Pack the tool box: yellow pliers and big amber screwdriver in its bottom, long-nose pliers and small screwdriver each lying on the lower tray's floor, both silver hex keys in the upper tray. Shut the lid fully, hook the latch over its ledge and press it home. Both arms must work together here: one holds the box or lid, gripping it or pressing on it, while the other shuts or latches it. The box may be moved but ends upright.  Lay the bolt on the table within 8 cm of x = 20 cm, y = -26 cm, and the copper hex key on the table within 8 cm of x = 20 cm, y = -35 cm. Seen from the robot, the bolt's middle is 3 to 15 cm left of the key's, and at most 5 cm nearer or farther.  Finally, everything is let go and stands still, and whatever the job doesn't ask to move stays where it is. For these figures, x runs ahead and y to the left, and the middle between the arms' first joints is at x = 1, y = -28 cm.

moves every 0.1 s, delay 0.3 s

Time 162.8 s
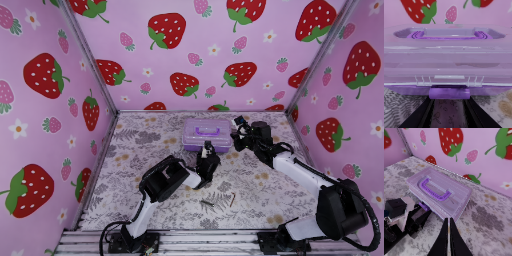C550 R547671383455552573584495555004 L519708385508530595600500492045

R502550512461501476500
R502547511463502477500
R505541497470501482500
R508543484475500486500
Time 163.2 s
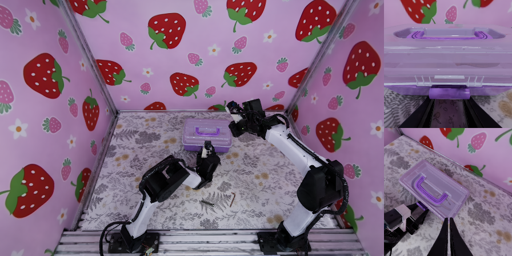C550 R545669394465575557583496555004 L519708385508530595600500492045

R509546473477499488500
R506545477482498491500
R503545482485498494500
R502545481487498495500
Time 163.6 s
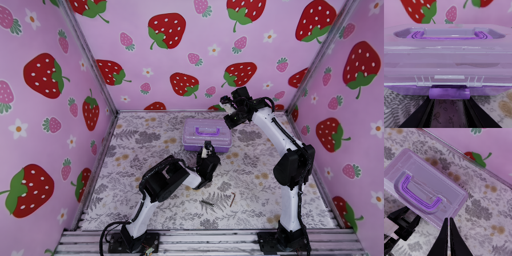C550 R544674400477587543584496554004 L519708385508530595600500492045

R502545482489498496500
R501539484491498497500
R500530486494498498500
R500521488495498498500
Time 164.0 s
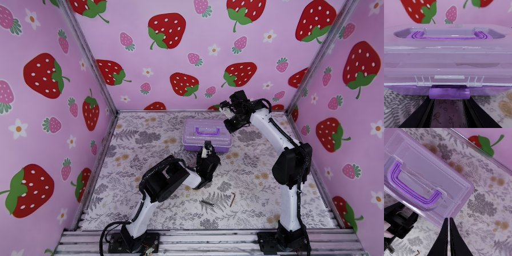C550 R546681397480591536584497554004 L519708385508530595600500492045

R500517488495498498500
R500520486494498498500
R501523484493498498500
R501525483492498497500
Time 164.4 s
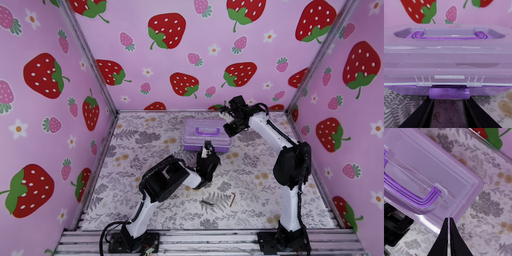C550 R546687397481592535584497554004 L519708385508530595600500492045

R501527482491498497500
R501528482491498497500
R502527482490498497500
R502527482490498496500
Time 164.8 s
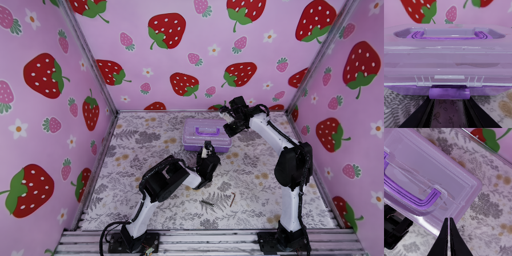C550 R546687397480590538584496554004 L519708385508530595600500492045

R502527481489498496500
R502527481489498496500
R502527482489498496500
R502527482489498496500
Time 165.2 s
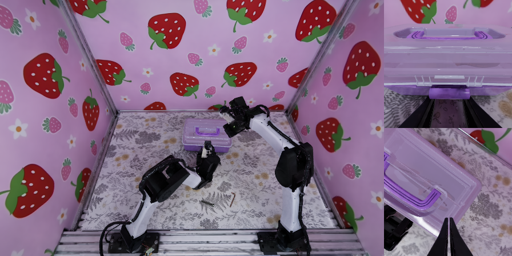C550 R546687397480590539584496554004 L519708385508530595600500492045

R502527482489498496500
R502527482489498496500
R502527482489498496500 L499502498497500500490
R502527482489498496500 L499503496495500500490
R502526482489498496500 L498503495493500500490
R502527482489498496500 L498503494491500501490
R503526483489498496500 L499503494488500501490
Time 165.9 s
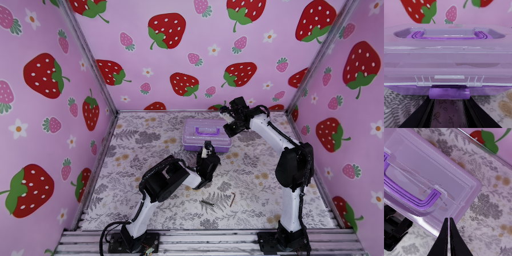C550 R546687397480590539584496554004 L519708385508531595600500492045

R503527483489498496500 L500504494486500501490
R503527483489498496500 L499504495485500501490
R503527483489499496500 L499504495484500501490
R503527483489499496500 L499503495484500501490
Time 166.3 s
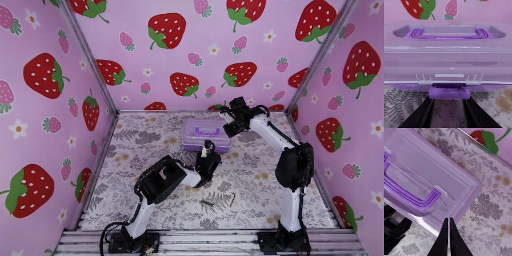C550 R546687397479590539584496554004 L519708384508538592600500492045

R503527483489498496500 L500504495484500501490
R503527483489498496500 L500503495484500501490
R503526483489498496500 L499503495484500501490
R503526483489498496500 L499503496485500501490
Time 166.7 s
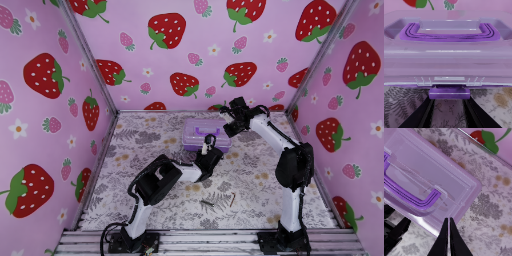C550 R546687397479590539584496554004 L519707384507549587600500492045

R503526483489499496500 L499502496486500501490
R503526483489498496500 L499502496487500501490
R503526483489498496500 L500501497489500501490
R503526483489499496500 L500505498492500500490
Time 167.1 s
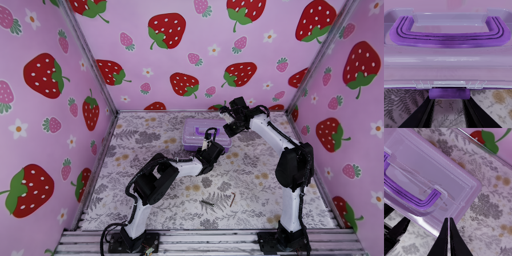C550 R546687397479590539584496554004 L519707384507561579600500492045

R503527483489499496500 L501509499495500500490
R503526483489498496500 L502511502
R503527483489498496500 L502513504500500500490
R503526483489498496500 L502511506502500499490
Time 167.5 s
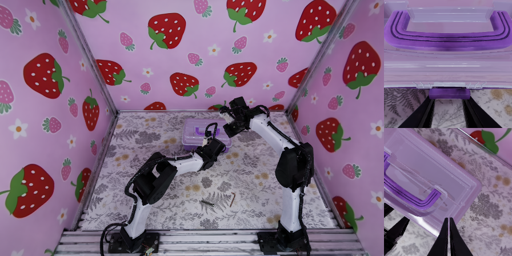C550 R546687397479590539584496554004 L519707383506567574600500492045

R503527483489499496500 L502509507503500500490
R503527483489499496500 L502508505
R503526483489498496500 L502508504
R503527483489498496500 L502508503501500500516
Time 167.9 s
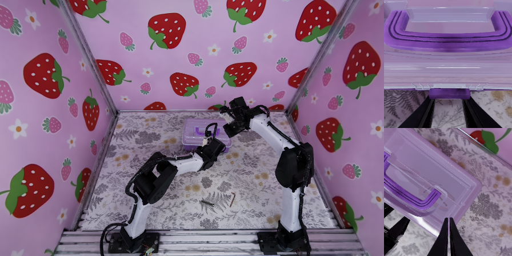C550 R546687397479590539584496554004 L519707384506566575600500492045

R503526483489498496500 L502508503501500500516
R503526483489499496500 L502506504501500500513
R503527483489499496500 L506490509505500497500
R503527483489498496500 L506487509504500496500
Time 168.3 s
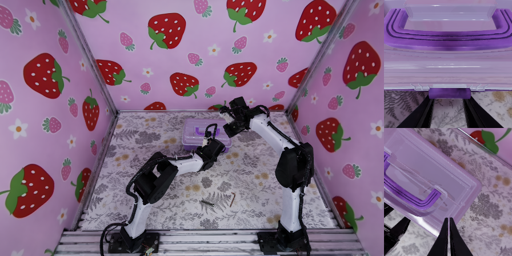C550 R546687397479590539584496554004 L518710383506567574600501491053

R503527483489498496500 L506488509504500497500
R503526483489498496500 L505485504508500496500
R503527483489498496500 L505483500511500496500
R503526483489498496500 L503482496512499497500
R503527483489498496500 L500480496511499498500
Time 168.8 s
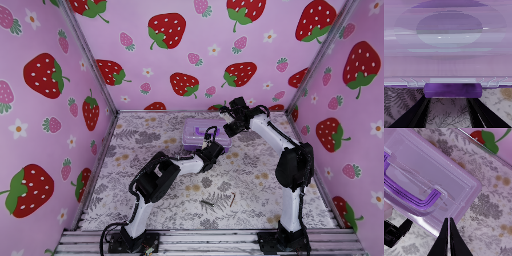C550 R546687397479590539584496554004 L518713383505568573600502491060

R503527483489498496500 L501477494510499499500
R503526483489498496500 L501474494511499498500
R503526483489498496500 L502471494512499498500
R503526483489499496500 L503466495513499497500
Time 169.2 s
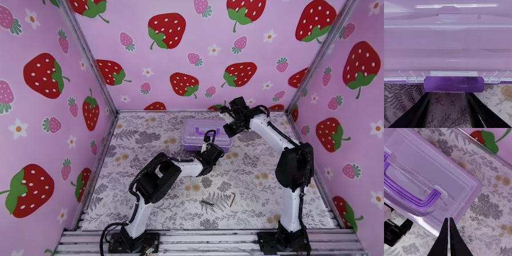C550 R546687397479590539584496554004 L518714382506564577600501491060

R503527483489499496500 L505461498514499495500
R503527483489498496500 L505460502513498495500
R503527483489498496500 L504463504512498495500
R503526483489499496500 L504466504510498496462
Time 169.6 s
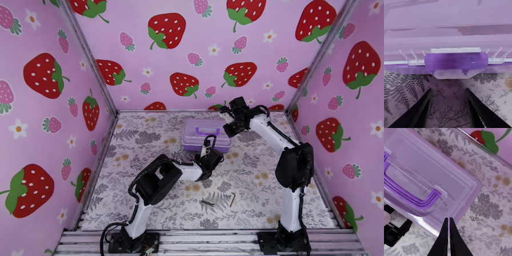C550 R546687397479590539584496554004 L517716378505562578599503490060

R503527483489498496500 L503468503509498496462
R503526483489498496500 L503469503508498496480
R503527483489498496500 L504469503508498496500
R503527483489499496500 L504472503507499496500
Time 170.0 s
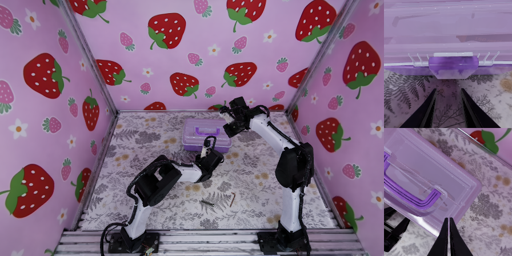C550 R546687397479590539584496554004 L517714378506559580600503491033

R503527483489499496500 L502482502505499498500
R503526483489498496500 L500494501
R503527483489498496500 L499502500
R503526483489498496500 L500504499
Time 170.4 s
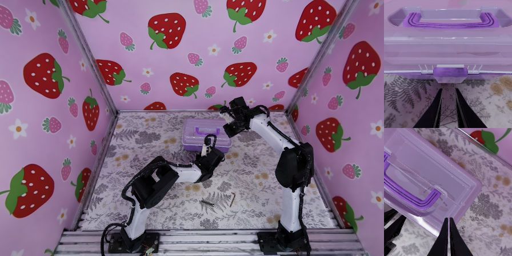C550 R546687397479590539584496554004 L518707379507554584600500492023

R503526483489498496500 L500504499
R503526483489498496500 L500504499
R503526483489499496500 L500504499
R503526483489498496500 L500504499
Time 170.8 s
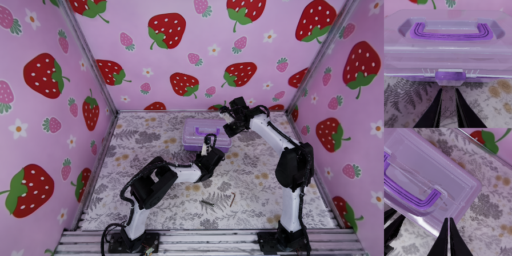C550 R546687397479590539584496554004 L518705379506552585600500493023

R503527483489498496500 L500504499
R503526483489498496500 L500504499
R503527483489499496500 L500504499
R503526483489499496500 L500504499
R503526483489498496500 L500504499
R503527483489498496500 L500504499
R503526483489498496500 L500504499
R503526483489499496500 L500503499
R503527483489499496500 L500503499
R503527483489498496500 L500503500
R503526483489498496500 L500503500
R503526483489498496500 L500503500
R503527483489499496500
R503527483489499496500
R503526483489499496500
R503526483489498496500
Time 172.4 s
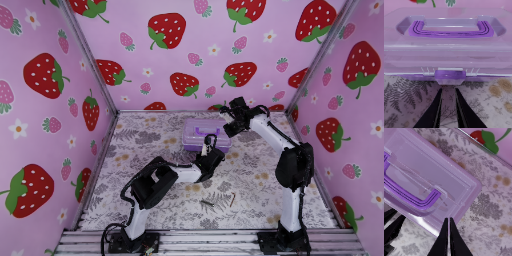C550 R546687397479590539584496554004 L518706379506553585600500493023

R503526483489498496500 L501500506
R503526483489498496500 L502501510
R503526483489499496500 L502500513500499499500
R503527483489498496500 L503495512
R503526483489498496500 L503491513
R503526483489498496500 L502491514
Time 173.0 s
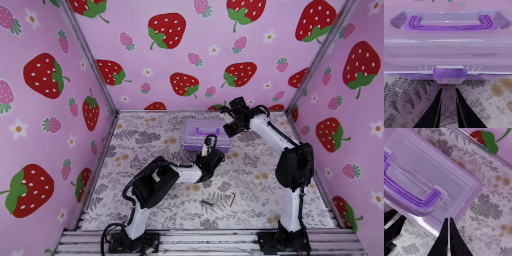C550 R546687397479590539584496554004 L518708379506554584600501492023

R503527483489499496500 L501493516
R503526483489498496500 L501494516501499499500
R503527483489499496500 L501495514
R503527483489498496500 L501492513
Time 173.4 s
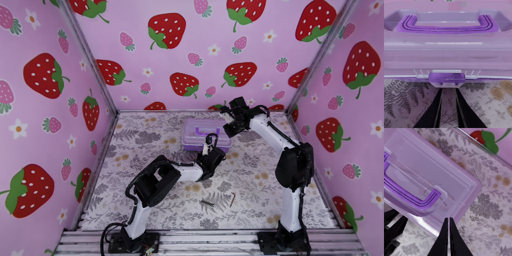C550 R546687397479590539584496554004 L519708381506554584600501492023

R503527483489498496500 L500490511502498498500
R503526483489499496500 L500489510503498498500
R503526483489499496500 L500489510503498498500
R503526483489499496500 L500489510503498497500
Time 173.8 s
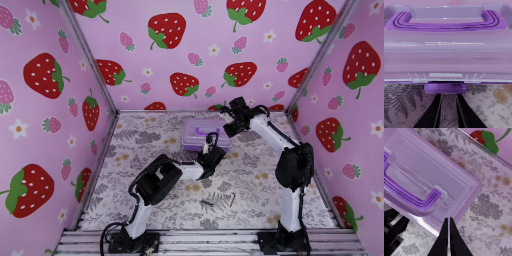C550 R546687397479590539584496554004 L520709382506555583600502492023

R503527483489498496500 L500489510503498497500
R503526483489498496500 L500489509503498497500
R503527483489498496500 L500489509504499497500
R503526483489498496500 L500490508504499497500
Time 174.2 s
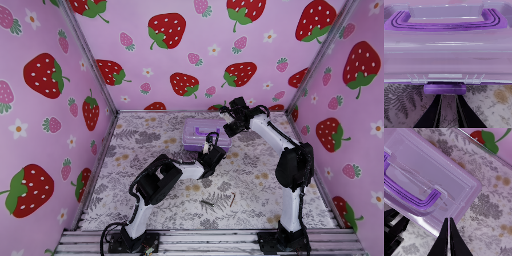C550 R546687397479590539584496554004 L520709383505556583600502492023

R503527482489498496500 L500491507504499497500
R503526482489498496500 L500491506503498497500
R503526482489498496500 L500492505503498497500
R503526482489498496500 L501492505503499497500
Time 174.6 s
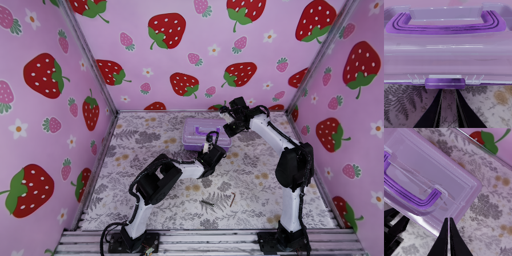C550 R546687397480589540584495554004 L520709383505556583600502492023

R504526481488498496500 L501493504503499498500
R504526481488498496500 L500493491503499498500
R504526481488498495500 L500494478503499498500
R504526481488498495500 L490491469502503498540
R504526481488498495500 L481489462500507500540
R504513481488498496500 L471487464497514502534
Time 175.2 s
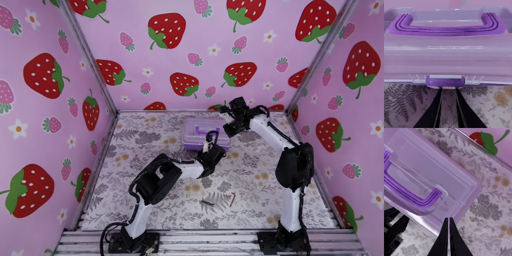C550 R546687398479589540584495554004 L519709384505555583600501493023

R504500481488498496500 L468488470495519503514
R504496481489498496500 L475496477494520505507
R503482485492499497500 L475501478492522506500
R503467490496499498500 L479504474491525507500
